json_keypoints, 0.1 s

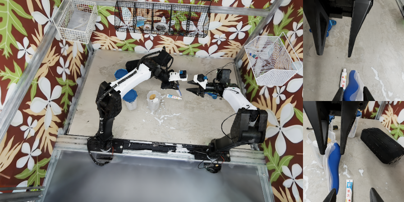R 331 -145 193, 22 92 -33, 97 -18 16, 43. L 311 -74 209, -6 -73 -68, -99 13 -6, 24. Camera -178 43 944, 47 2 -88, 7 -100 2
{"right": {"points": [304.8, -255.0, 232.9, 300.8, -139.5, 187.7, 362.2, -150.7, 197.7]}, "left": {"points": [318.0, 13.1, 291.1, 289.4, -71.6, 208.1, 333.1, -77.3, 210.6]}}

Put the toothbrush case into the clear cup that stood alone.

{"right": {"points": [313.6, -237.4, 212.2, 302.9, -144.5, 130.4, 365.8, -158.2, 132.0]}, "left": {"points": [298.9, 42.7, 323.5, 286.3, -33.9, 229.8, 325.6, -27.2, 227.6]}}
